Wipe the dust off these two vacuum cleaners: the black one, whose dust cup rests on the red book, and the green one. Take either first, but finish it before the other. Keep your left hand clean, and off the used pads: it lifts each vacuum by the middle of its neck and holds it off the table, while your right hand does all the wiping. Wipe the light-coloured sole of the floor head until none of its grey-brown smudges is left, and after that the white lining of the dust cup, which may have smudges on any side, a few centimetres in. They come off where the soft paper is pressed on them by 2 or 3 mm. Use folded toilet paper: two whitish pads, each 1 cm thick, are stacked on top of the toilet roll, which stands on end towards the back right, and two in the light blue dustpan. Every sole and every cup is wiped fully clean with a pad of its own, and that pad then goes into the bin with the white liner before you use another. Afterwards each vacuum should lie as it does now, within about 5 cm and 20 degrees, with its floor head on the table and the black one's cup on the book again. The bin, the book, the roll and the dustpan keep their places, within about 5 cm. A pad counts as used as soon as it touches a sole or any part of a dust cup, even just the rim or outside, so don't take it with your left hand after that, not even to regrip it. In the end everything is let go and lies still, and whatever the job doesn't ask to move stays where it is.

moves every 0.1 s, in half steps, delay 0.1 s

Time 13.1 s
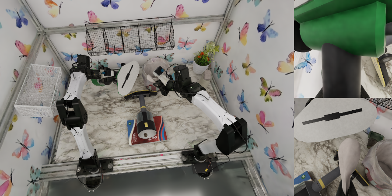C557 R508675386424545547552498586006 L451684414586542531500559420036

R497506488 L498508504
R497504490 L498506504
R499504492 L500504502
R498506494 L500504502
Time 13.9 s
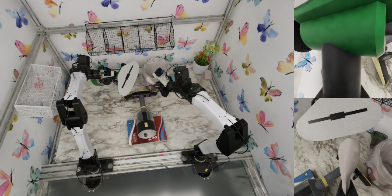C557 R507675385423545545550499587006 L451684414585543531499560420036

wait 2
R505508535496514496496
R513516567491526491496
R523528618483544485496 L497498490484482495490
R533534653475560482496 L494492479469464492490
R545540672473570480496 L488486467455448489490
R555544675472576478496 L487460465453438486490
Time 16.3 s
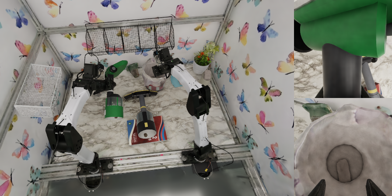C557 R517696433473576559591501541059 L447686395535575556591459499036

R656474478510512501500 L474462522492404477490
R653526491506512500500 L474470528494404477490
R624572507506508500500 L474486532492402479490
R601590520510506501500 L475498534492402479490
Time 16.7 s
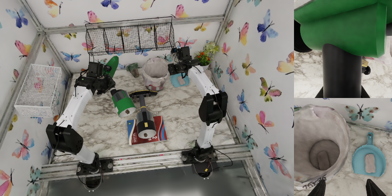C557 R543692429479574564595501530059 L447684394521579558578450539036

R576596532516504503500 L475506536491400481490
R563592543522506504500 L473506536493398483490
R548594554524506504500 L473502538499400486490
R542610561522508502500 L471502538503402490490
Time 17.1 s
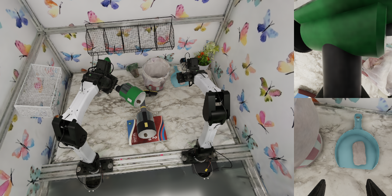C557 R558712430482574565597502524059 L448687396508584554548450572036

R533624563518508501500 L468498528506426498490
R528628556516508501500 L466492522510450505490
R519576544516506501500 L465486515511468511490
R512528533516504501500 L467482516513478513490
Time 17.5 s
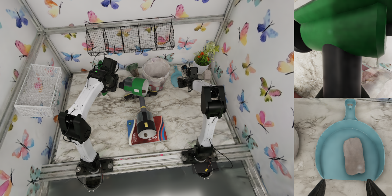C557 R563733436485572567598501521059 L449689398499586550522451584036

R508492525514502501500 L471480518513482515490
R507488519512502501500 L470480520513486515490
R507496511506502500500 L473482518513488515490
R507498509 L477488514509490515490
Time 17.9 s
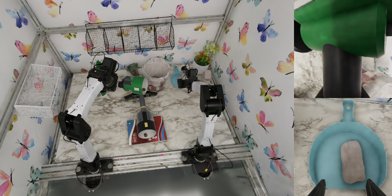C557 R563734439485569571598500520059 L447688399496585552518450585036

R506502504 L481494513507492513490
R504504502 L487496511505496508490
R502506500 L493498508504498506490
R500506498 L498498506
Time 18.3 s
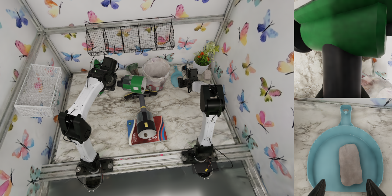C557 R564733440485567573598500520059 L445687400490584554518448584036

R500508498
R500508498
R500508498
R500504498
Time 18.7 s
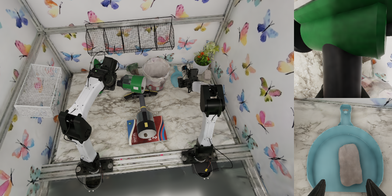C557 R564734440485567573598500520059 L445687400488583554518448584036

hold
hold
hold
hold
hold
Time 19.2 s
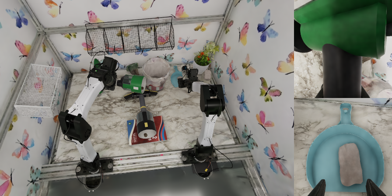C557 R564734440485568572598500520059 L445687400488583554518448583036

R503514514500492500495
R508528533500486500495
R507536539500482500500
R501530538502482498500
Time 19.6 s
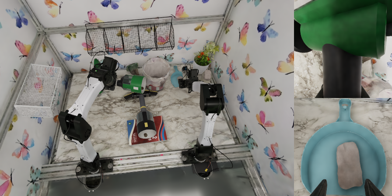C557 R565738441484569571598501521055 L445687400488583554518448583036

R492520525506486498500
R486514521508488499500
R489502517508490499500
R491502513504492498500
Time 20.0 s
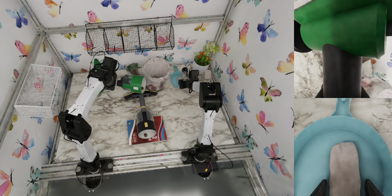C557 R566743444481569570597502525055 L445687400488583554518448583036

R491504507502494498500
R494504506
R494504504
R494504504
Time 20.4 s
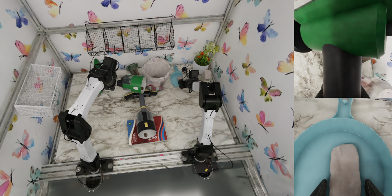C557 R566743445480567571597501526055 L445687400488583554518448583036

R494504504500496498460
R496504502498498498460
R498504500498500498464
R502504498498500498484
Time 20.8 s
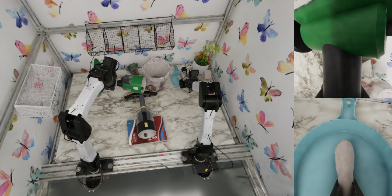C557 R565743446478567571596501528012 L445687400488583554518448583036

R504504496498502500494
R504504496
R500504496
R500504496
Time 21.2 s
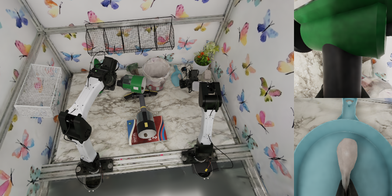C557 R565743446478567571596501528006 L445687400488583554518448583036

R502478494
R503450490
R494422469500496502496
R486392447506490506496
R466374415519480513496
R446370392529470520496
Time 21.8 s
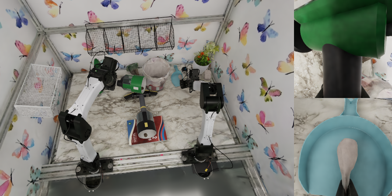C557 R565738440478569568596502529006 L445687400489583554518448583036

R431376380534462527496
R424378386540458529496
R416372391546456532496
R412368393550454534496
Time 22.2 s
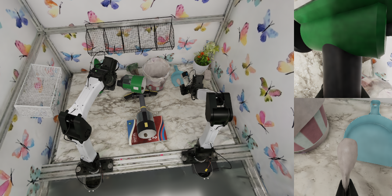C557 R558728421463563569591509540006 L445687400489583554518448583036

R406366393551450536496
R400368390551448536496
R392370388549446538496
R390372383549446540496
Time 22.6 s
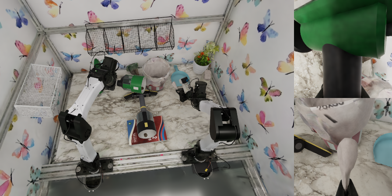C557 R545713402439541568578513561006 L445687400489583554518448583036

R398380394545450538496
R409390405543454535496
R441414437534468527496
R469436462525480518496
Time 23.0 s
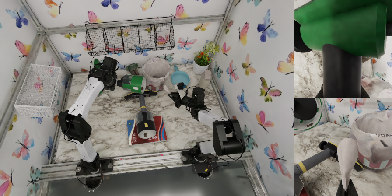C557 R530701387420520557560513579006 L445687400489583554518448583036

R488450479519488511496
R493460483516492507496
R495466484514494507496
R495468484512494505496
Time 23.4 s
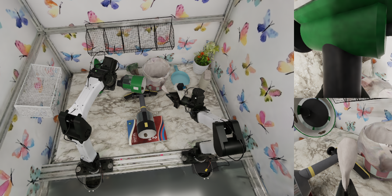C557 R527698385417514554556512582006 L445687400489583554518448583036

R497474488510496505496
R497484492506496502496
R498496496
hold
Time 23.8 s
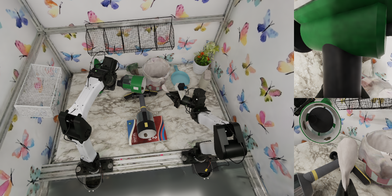C557 R527693384416509553554509584006 L445687400489583554518448583036

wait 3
R502500504508500497496 L498500500506498498490
R501498510516500495496 L500502500510498497490
R501492518535496491496 L500504502519498493490
R500490524547494487496 L498498500527496492490
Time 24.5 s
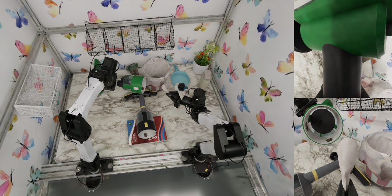C557 R527693384415508552553505585006 L445689401489583555518448583036

R500486532565492483496 L498486502539494489490
R503472538584492478496 L501472508549494486490
R503462542596492477496 L501468514555492484490
R503450546604490476496 L498466522559490484490
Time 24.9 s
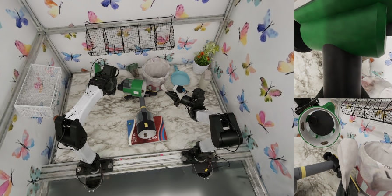C557 R526695388413502550548480585006 L445693398492578562516439578036

R501444542600492477496 L498464526557490484490
R501448536592492479496 L498460526555490484490
R500460524573494483496 L498456526549490486490
R502472522559496486496 L498452524545492487490
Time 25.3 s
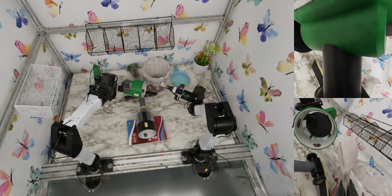C557 R526689394410490543540442571006 L445695398494566575512426567036

R503482516539498491496 L498450520537492491490
R503488514524500496496 L497452516531492492490
R503492512512502497496 L495456512525494494490
R503498514506504498496 L493462508521494494490
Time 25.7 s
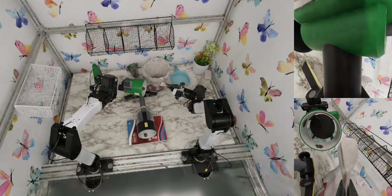C557 R526687394408486538535428559006 L446693401495559580509420560036

R505500516 L492466505518494495490
R505500516 L494470506516494495490
R505502516 L495476508512496497490
R503504512 L499486508508498497490
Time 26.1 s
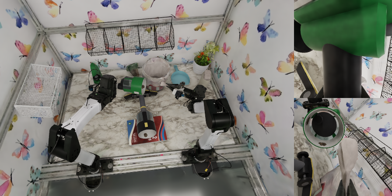C557 R526686395408486538535426557006 L445690401494554584507417555036

R503504508 L502496504
R502502506
R502502506
R502502504
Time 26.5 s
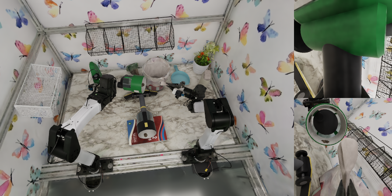C557 R526686396409486539536426557006 L445689402494552585505415552036

hold
hold
hold
hold
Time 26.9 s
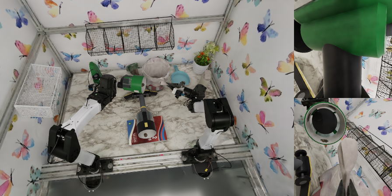C557 R527686396409486539536426557006 L445689402494552585505415552036

hold
R476492496534496480496
R450482492567492461496
R427472486601488439496
R410464475622482427496
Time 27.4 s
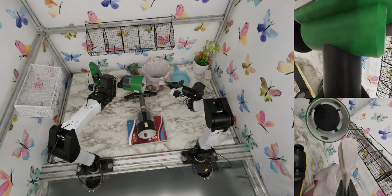C557 R524686398408489537528414544006 L445689402494552585505415552036

R406470473622482427496
R403486477614486428496
R395514486576490448496
R392530494545496465496
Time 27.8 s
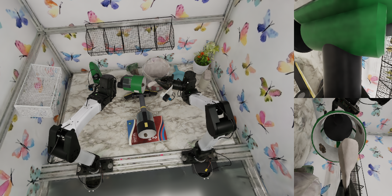C557 R508678396404502526495401489006 L445689402494552585505415552036

R413538481521500482496
R432542471509502489496
R470524470506504494496
R498512474
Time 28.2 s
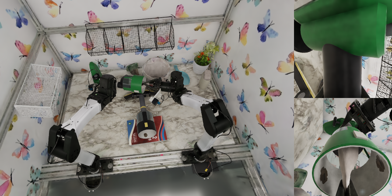C557 R494683394404510526484404477006 L445689401494552585505415553036

R512500475
R516486471506496502496 L502496502
R515476491508494503496 L500496502
R513474509506492502496 L500496502
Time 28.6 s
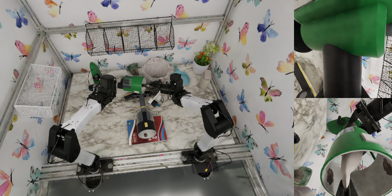C557 R495685393405512529482404479006 L445689401494553585506416553036

R505482510471494512496 L498496502
R496488506438496523496 L500496502
R487506489393498534496 L500496502
R484512479364502542496 L500496502
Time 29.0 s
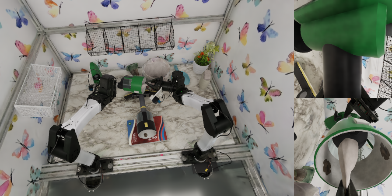C557 R497683397405511530487401494006 L445689401494553585506416553036

R480508472350506549496 L500496502
R480508468340508552496 L500496502
R479506462350506549496 L498496502
R479496462362508544496
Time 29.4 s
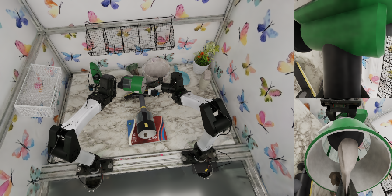C557 R495686395405511529509420559006 L445689401494553585506415553036

R483472463405504531496
R487450461444502522496
R499450464473500514496
R506456470489498509496
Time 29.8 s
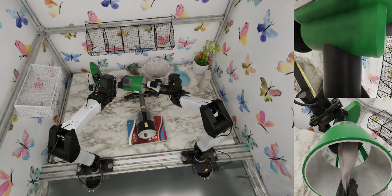C557 R493685391405511528521458588006 L446689401494553585506415553036

R510472475496496506496
R510478477498496504496
R512476473502494504496
R514476473502494504496
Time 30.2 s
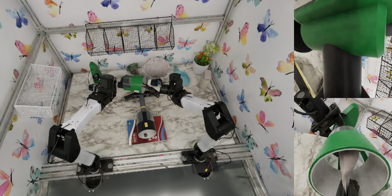C557 R493683390405511529523462590006 L446689402495552585505415552036

R515500485504494506496
R510526495504492506496
R503526490467496518496
R495522488426498527496
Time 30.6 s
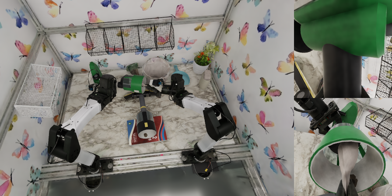C557 R496685391405511530524464590006 L446689402495552585505415552036

R490502475387502540496
R488490471364506548496
R486488467350508551496
R485488465342508552496
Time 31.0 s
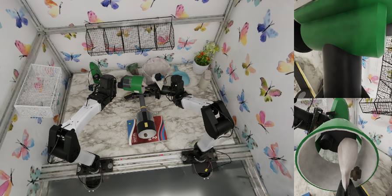C557 R496688391405511530532518593006 L446689401494552585505415553036

R485480463339510554496
R487474463337512554496
R489466463337512554496
R489462465337514554496
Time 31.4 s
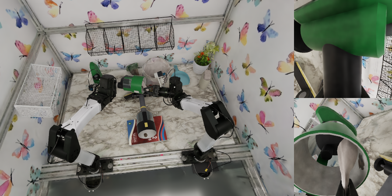C557 R493688388405512529525585546006 L445689401494553585506415553036

R490466467342512552496
R490472469346512549496
R503490492389508536496
R513502515432504523496
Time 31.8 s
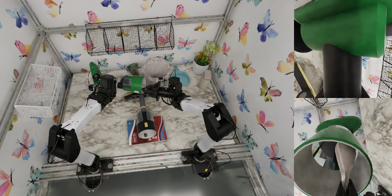C557 R491684385405511529503596473006 L445689401494553585506415553036

R519504513467500514496 L504496502
R523504510483500507496 L504496502
R526506504490502503496 L504494504
R528508500494502502496 L504494504
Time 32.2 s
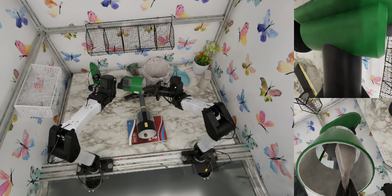C557 R493683386404509526496589455006 L445690401493554584507416554036

R526496476496504500496 L506494504
R526484450 L506494504
R559486430515504487496 L504494504
R588486420536500479496 L504496502
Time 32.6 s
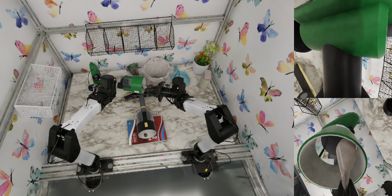C557 R497683383404510528496588453006 L445689401493553585506415553036

R600510423574494455496
R594536425601488435496
R578558426612482422496
R574572427612480418496
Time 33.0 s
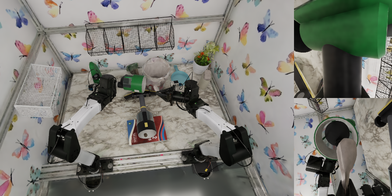C557 R513680375409518537514598485006 L445689402494552585505415552036

R548560447581484440496
R525542466551486462496
R505526482526488480496
R501518488515492489496
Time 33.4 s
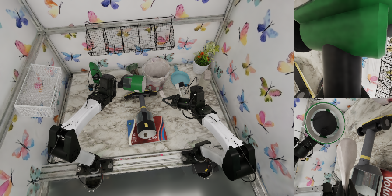C557 R520687368413529541540589521006 L445689402494552585505415552036

R499510490510494495496
R499506490508494497496
R499502492506494500496
R499496492
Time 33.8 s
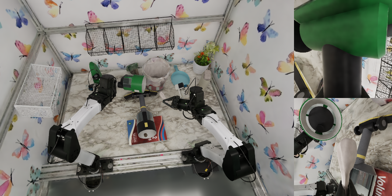C557 R521689367414532540544586526006 L445689402494552585505415552036

R498494494
R498490496
R498490498
R498492500
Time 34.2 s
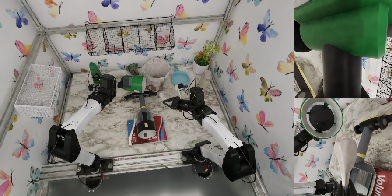C557 R521690367414531539543586527006 L445689401494552585505415553036

R498494500
R500496502
hold
hold
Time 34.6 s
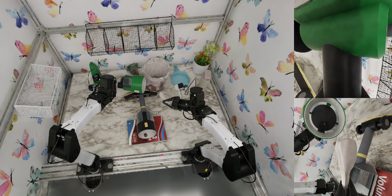C557 R520689366413530539542586528006 L445689401494552585505415553036

hold
hold
R497496538503504482496 L486480471499514516490
R494492576511504465496 L474460440496528532490
R491482626520506443496 L462444415494542548490
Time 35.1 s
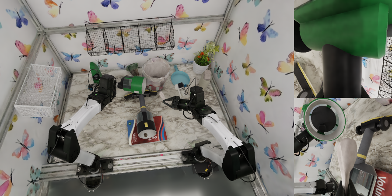C557 R520688369414532539544585528006 L445688400495553585510416553036

R491482650527508428496 L453442406494550558490
R496494656528508418496 L448468418491554568490
R502506657529510412496 L455498432484558573490
R510522657525510408496 L465516453484562575490
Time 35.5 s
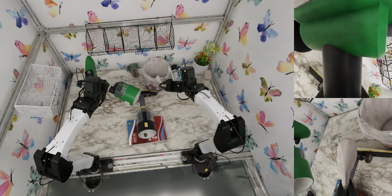C557 R516682395427549548567564537006 L438674387501550587542421545036

R514530656523510405496 L475518464486566573490
R518538656521510407496 L480514478493568570490
R521542652521510409496 L483510489497570566490
R520578612508508426496 L484510503501572564490
